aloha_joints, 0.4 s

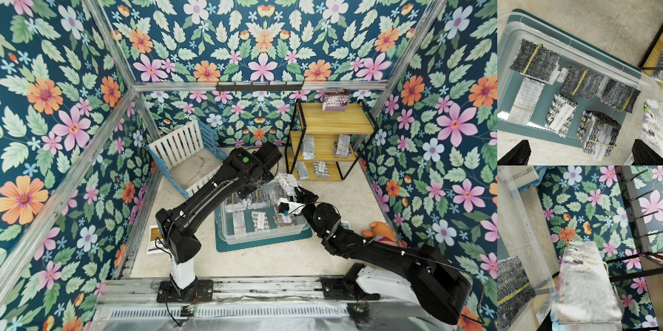R joints 40 67 21 41 18 -68, 313 -111 203, 93 37 -9, 21 -28 94, 34. L joints -48 104 118 -85 -16 -78, 298 52 267, 41 -4 -91, 49 -83 26, 87. Camera -120 73 885, 63 -1 -77, -1 -100 0
[-0.838, 1.817, 2.067, -1.479, -0.282, -1.357, 0.95, 0.704, 1.166, 0.366, 0.714, 0.322, -1.184, 0.37]

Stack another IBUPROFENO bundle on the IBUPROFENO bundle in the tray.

[-0.789, 1.778, 2.030, -1.458, -0.208, -1.377, 0.95, 0.841, 1.261, 0.397, 0.871, 0.393, -1.421, 0.16]
